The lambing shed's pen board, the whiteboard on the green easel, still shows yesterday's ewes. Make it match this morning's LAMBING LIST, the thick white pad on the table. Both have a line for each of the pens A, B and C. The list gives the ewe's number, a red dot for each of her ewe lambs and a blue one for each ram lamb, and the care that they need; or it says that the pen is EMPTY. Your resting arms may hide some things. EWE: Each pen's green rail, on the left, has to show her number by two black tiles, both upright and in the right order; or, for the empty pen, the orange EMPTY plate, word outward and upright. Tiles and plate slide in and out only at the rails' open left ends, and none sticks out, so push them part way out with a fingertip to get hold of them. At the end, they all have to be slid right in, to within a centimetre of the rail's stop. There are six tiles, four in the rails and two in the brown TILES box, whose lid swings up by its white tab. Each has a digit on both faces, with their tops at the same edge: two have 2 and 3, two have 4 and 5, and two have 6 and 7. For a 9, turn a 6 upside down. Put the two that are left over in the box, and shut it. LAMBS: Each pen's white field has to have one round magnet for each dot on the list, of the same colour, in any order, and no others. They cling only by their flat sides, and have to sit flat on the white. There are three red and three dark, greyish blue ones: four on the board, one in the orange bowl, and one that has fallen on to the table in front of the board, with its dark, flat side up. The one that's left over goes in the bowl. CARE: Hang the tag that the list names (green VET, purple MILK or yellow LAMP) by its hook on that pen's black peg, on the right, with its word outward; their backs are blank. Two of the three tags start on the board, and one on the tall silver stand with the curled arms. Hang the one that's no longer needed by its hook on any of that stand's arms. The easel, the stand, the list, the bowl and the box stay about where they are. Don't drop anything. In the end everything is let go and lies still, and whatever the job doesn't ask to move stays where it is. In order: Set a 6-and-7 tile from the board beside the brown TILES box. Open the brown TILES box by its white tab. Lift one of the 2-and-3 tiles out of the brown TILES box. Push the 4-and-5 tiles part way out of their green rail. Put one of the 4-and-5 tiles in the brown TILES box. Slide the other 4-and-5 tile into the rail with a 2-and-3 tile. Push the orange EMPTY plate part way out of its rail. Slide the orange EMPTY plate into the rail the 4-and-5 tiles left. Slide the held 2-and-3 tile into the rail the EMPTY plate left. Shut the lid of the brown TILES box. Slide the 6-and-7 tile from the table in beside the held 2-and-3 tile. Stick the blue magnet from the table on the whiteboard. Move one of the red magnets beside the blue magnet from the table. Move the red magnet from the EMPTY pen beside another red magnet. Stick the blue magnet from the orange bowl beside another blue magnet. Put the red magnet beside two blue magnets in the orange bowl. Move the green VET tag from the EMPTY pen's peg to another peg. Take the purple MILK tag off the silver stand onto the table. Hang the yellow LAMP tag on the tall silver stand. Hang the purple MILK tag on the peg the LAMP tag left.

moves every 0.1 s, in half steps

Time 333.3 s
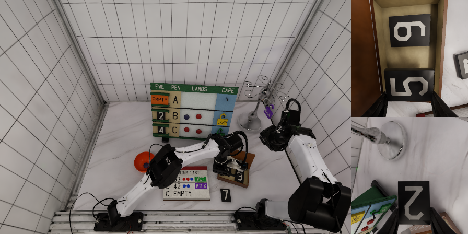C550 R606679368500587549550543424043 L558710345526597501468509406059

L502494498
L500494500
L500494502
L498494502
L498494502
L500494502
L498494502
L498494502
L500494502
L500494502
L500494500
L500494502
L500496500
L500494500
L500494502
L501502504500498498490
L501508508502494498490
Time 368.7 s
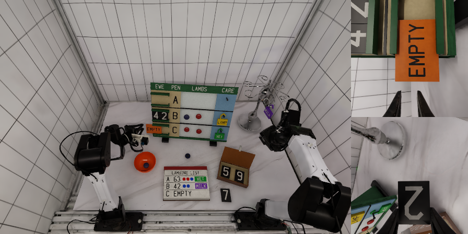C550 R606679368500587549550543424043 L452697402557524579500596471020

L528520500494502499500
L548520499494502499500
L562520497
L558520496
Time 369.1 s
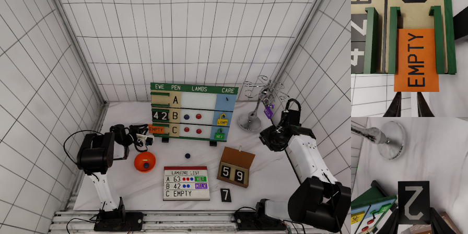C550 R606679368500587549550543424043 L458697402559524577499595470020

L546518498496496499500
L523514503496494501500
L505514505496494501500
L495514505496494501500
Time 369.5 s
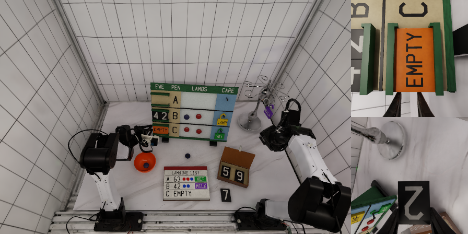C550 R606679368500587549550543424043 L464698401558525577499595470020

L494514503
L496514503
L498514500
L498512500
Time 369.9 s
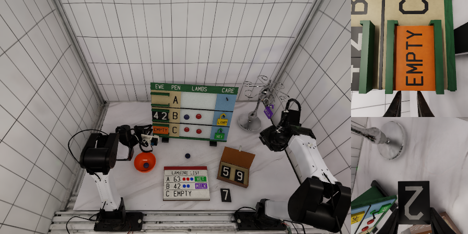C550 R606679368500587549550543424043 L464698402557525578500595469020

L500512500
L500512500
L500508500
hold
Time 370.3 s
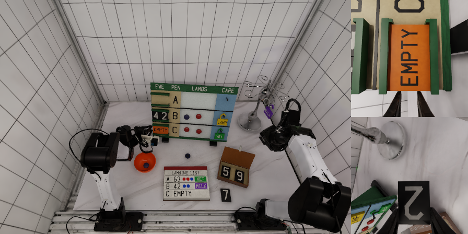C550 R606679368500587549550543424043 L464700402557527578500595468020

hold
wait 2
R475490491497498510490 L479494493
R449482485495496523490 L455492484
R403466469490494544490 L465454462506522499514
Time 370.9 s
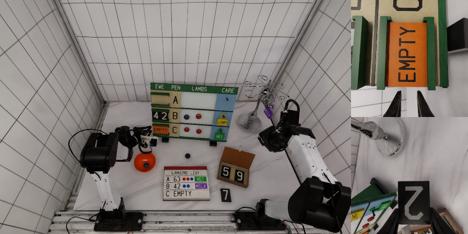C550 R604680367497588547549542424043 L463700401557527578500594467020

R363446460488494560490 L478412444514540500514
R337434448480494573490 L535384414522562499522
R327434435473496580490 L583390386522574499515
R326448425457498583490 L610424362514576498524
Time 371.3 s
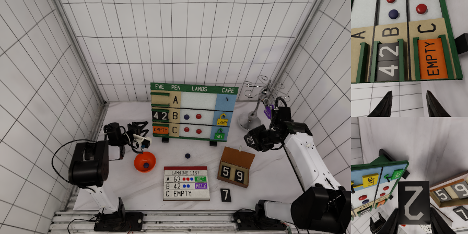C550 R579672361465586538538550422043 L463683391573518566495598480051

R325460417447496584490 L620452348508576497516
R331466414437494581490 L620464344505574495522
R337470416430492578490 L614462347507570495514
R343478415423488571490 L608460348509568495517
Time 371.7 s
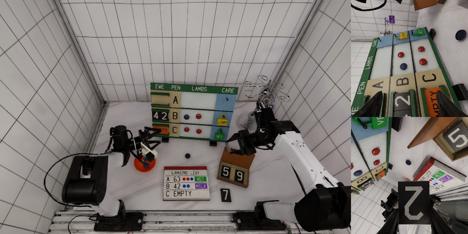C550 R554669350434574513526539412043 L482676369592513537491599487078

R347482412420484568490 L604458348509566495510
R361486414421480559490 L601462351509564495506
R374482422427478555490 L599466355509562495500
R404478445442482544490 L594476380506550497500
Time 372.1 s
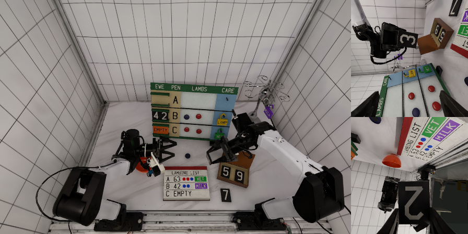C550 R533669337418554481531514406043 L500670347600509504491600498085

R428478458455484537490 L588482405504538497500
R460478475469492526490 L569490446502520498500
R478482485478496517490 L554492478502506498500
R490486489486498512490 L529496504
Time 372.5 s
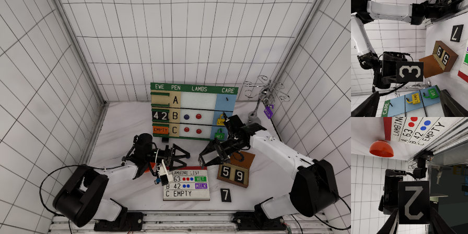C550 R526667335414543473534507406043 L511669336599508489492600500085

R494490489487498508490 L514494510
R494494489489498506490 L504488512
R494496489489498506490 L501488508
R497496490488498504490 L501490506
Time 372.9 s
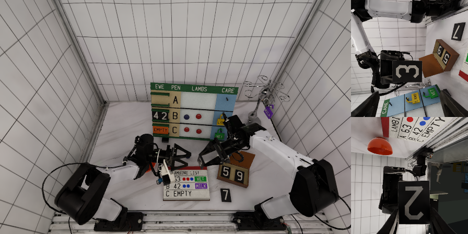C550 R526666334413540471534505406043 L513669337599508491492600500085

R499498494492500503490 L501490506
R499500496 L501490504
L501492504
L500494502
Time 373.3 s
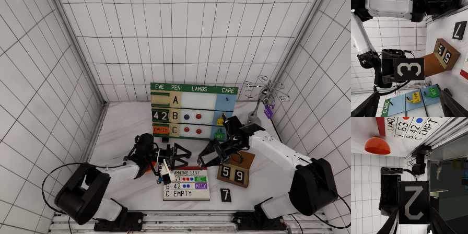C550 R525667333413538470534502406043 L513669337599508492492600500085

hold
hold
hold
hold
hold
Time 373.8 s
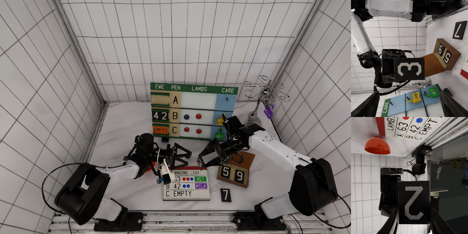C550 R525667333413538470534502406043 L513669337599508492492600500085

hold
hold
hold
hold
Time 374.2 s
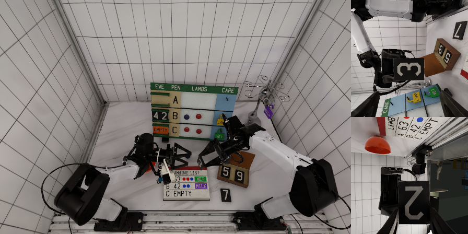C550 R525666333413538470534503406043 L513668337599508492492600500085

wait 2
L518500502500500498500
L537502505501500494500
L549502505501502494500
L551506507501500494500
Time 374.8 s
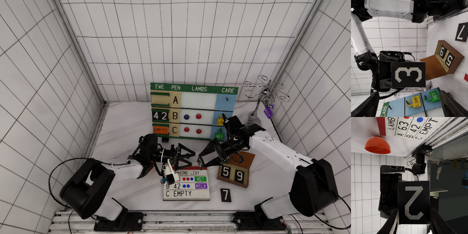C550 R525666333413538470534503406043 L518669337599507490493600499085

L543498506503498494500
L539496505505496493500
L527498504503496495500
L515500506
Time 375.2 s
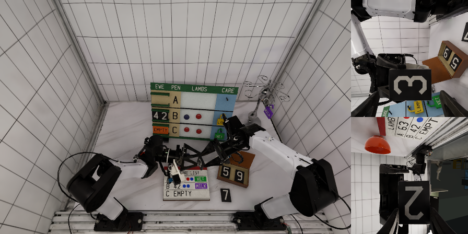C550 R525666333413538470534503406043 L523669337599505490495600500085

L507502507
L505504505
L505504503
L505506503
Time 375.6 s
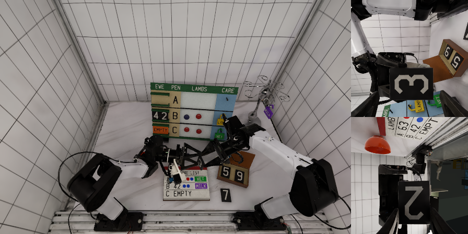C550 R525666333413538470534503406043 L524669338600505491495600500085

L504504501
hold
hold
hold
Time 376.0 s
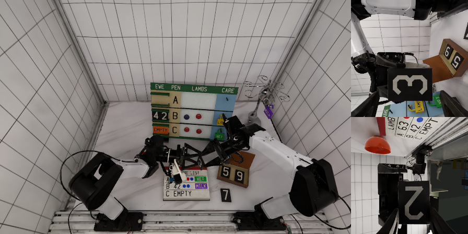C550 R525666333413538470534503406043 L524669338600504491496600501085

hold
hold
hold
L500502500500500500465
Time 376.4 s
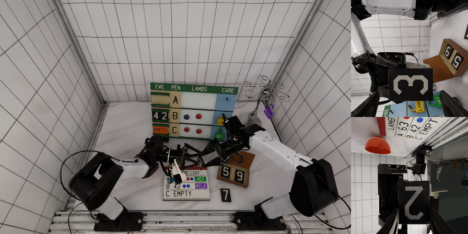C550 R525666333413538470534503406043 L524669338600504491496600501078

L500502500500500500465
L500502500500500500480
L500498500500500500493
L500498498500500500493
L500498500500500500493
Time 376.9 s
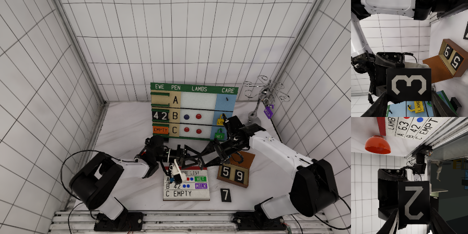C550 R525666333413538470534503406043 L524669338600504491496600500059

R500500500500500500517 L500500500
R500500500500500500517
R500500500500500500513 L500500500
hold
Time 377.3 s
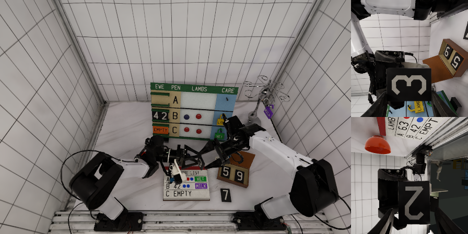C550 R525666333413538470534503406059 L524669338600504491496600500059

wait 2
R525490509 L472498504
R549480517 L445498508
R588480536512504486500 L404492539498486502490
R614488551527508474500 L374490568495472505490
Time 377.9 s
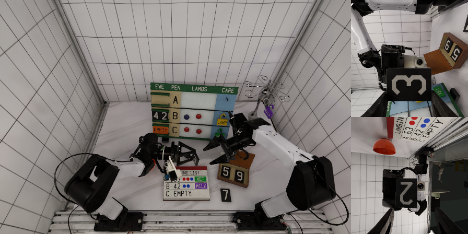C550 R531664337412540473531505405059 L519668341600504495497600501059

R624510548542512456500 L367492591489462508490
R623530544551512443500 L370498599483458510490
R619540546559512431500 L377500606479456511490
R619540556565512426500 L380490613481452511490
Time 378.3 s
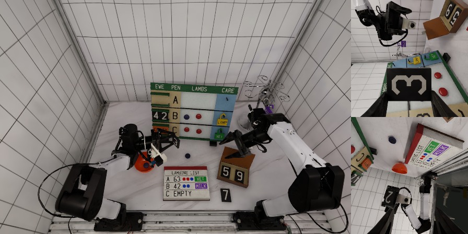C550 R551667346425566496525522406059 L495664363597507525494600494059

R621542570566512422500 L381484617481450509490
R626546580566512420500 L377488620481448509490
R631550585561510417500 L374494624479444509490
R633544589561510413500 L372502629475442509490
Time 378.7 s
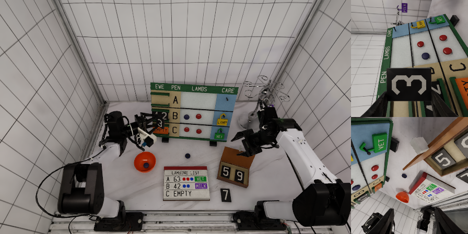C550 R568674354454586521532538413059 L475657384585512551494599488059

R629534589557508413500 L372504629473442510490
R627526587555508414500 L370502629475440509490
R606512578544508427500 L376502626475440509490
R588502567536506440500 L382504623475438508490
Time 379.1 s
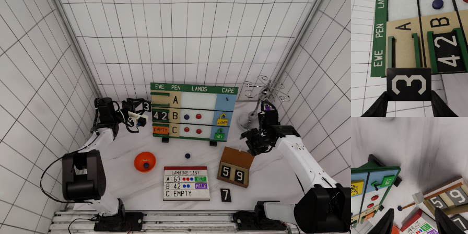C550 R581680362484591538544541420059 L459654403569518570494598480059

R560490552527504460500 L432508592476450505490
R539488537521502475500 L476512562480460503490
R526488525514502484500 L514518526484476500490
R517490518511500488500 L538516509488486500490
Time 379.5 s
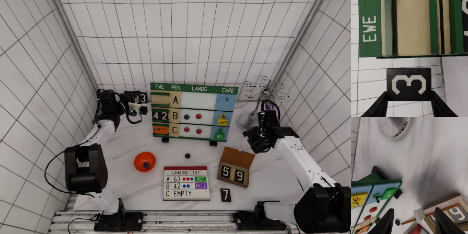C550 R587680366497589546549541423059 L454652415552526582497596472059

R514490514509500491500 L523514505490492499490
R512490514507500493500 L505510503494492499490
R510492511507500495500 L492506501496494499490
R505494507 L492504501
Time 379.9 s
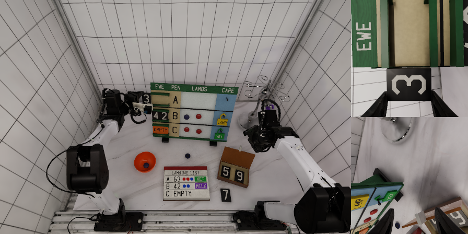C550 R588680368499588548550542425059 L457653415550528582498595470059

R505496503 L492504499
L494504499
L498504498
L498504498
L498504498
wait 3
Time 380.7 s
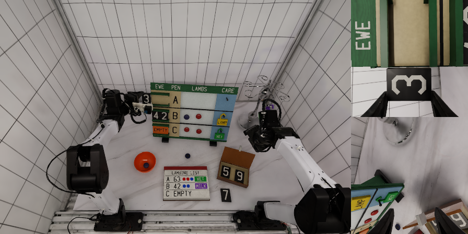C550 R588679368500587549551543425059 L457654415549528582498595469059

L506500497
L512500496
L524500495
L533500493
L544500494
L546498494
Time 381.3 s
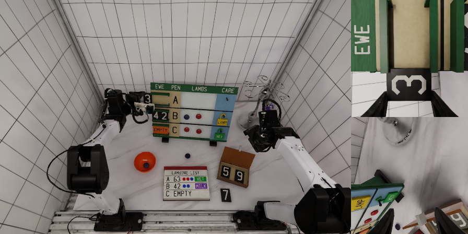C550 R589679368500587549551543425059 L459654415548528583498595468059

L540500495
L538500495
L538500495504506499490
L537498493504506499490
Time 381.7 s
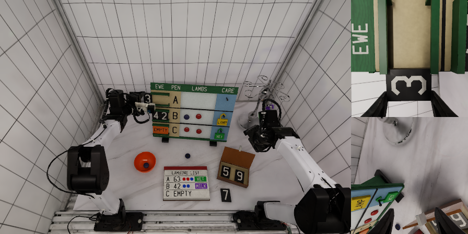C550 R589679368500587549551543425059 L459654415546529584499595468059

L537498493504508499490
L537498493504508499490
L537498493504508499490
L537498493504508499490
L525498494504508499490
L513498494504510499490
L515498494504510499490
L518500496504510499490
L534498495504506501490
L548498493505502503490
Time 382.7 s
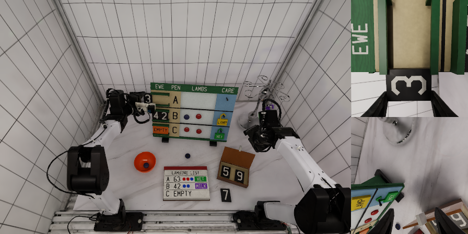C550 R588679368500587549551543425059 L459654415545529584499595467059

L546498494
L542498496
L534500495
L526500496
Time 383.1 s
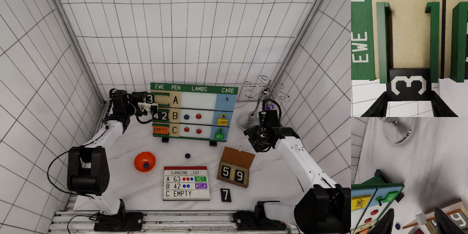C550 R588679368500587549551543425059 L462654415544530585498595468059

L524500497
L524500497
L522500497
L520500497
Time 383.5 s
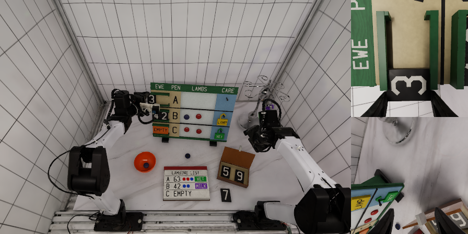C550 R588679368500587549551543425059 L464654415544529585498595469059

L508500499
hold
hold
hold
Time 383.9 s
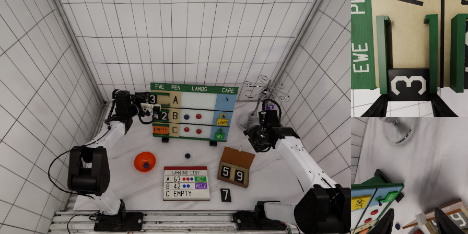C550 R588679368500587549551543425059 L465654415545529585497595469059

L498500500500500500524
L498500500500500500524
L498500500500500500517
hold
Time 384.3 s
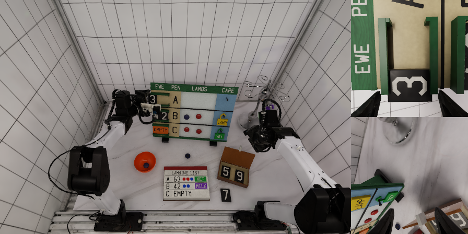C550 R588679368500587549551543425059 L465654415546528584498595470081

L496502501
L496502501
R494506503489490495495 L471498492
R491510505479478491495 L445496485
R482518513464458485488 L416514449482494502500
